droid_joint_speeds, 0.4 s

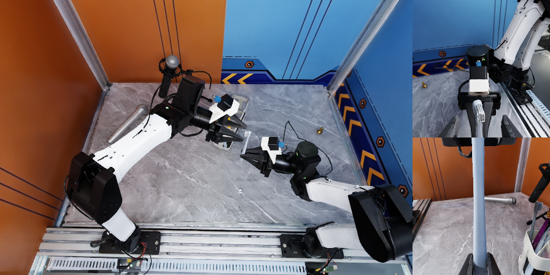R joints 17 80 20 56 -58 -3, 255 -77 188, 26 97 -5, 97 -26 0, 12. L joints -32 96 82 -21 70 32, 261 -46 312, -26 -94 -20, -96 26 0, 41. Camera -98 44 849, 53 1 -85, 2 -100 0

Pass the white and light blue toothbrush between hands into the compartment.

[0.00, 0.00, 0.00, 0.00, 0.00, 0.00, 1.00, -0.13, 0.04, -0.06, 0.25, -0.09, -0.18, 0.54]
